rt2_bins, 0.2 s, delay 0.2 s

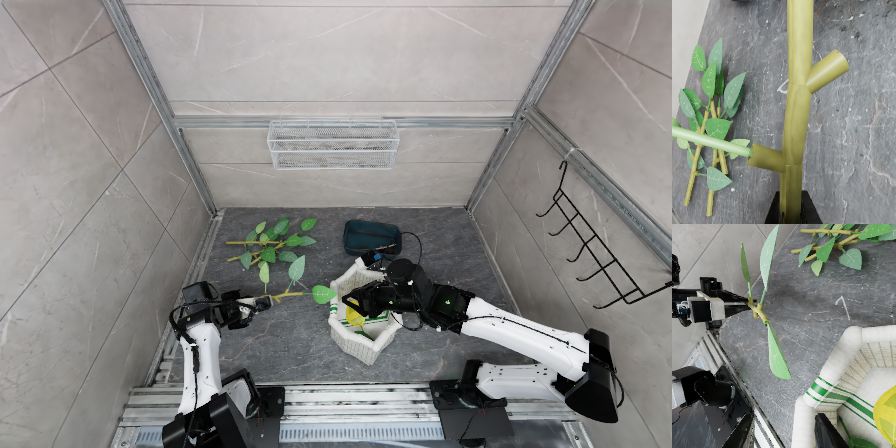R 190 19 245, 32 79 -53, 59 -60 -55, 37. L 243 298 132, 60 -45 -66, -79 -23 -57, 9. Camera -127 77 902, 65 -3 -76, -4 -100 1

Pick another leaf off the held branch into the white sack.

0 129 130 130 133 129 126 151 128 128 128 128 128 128 255
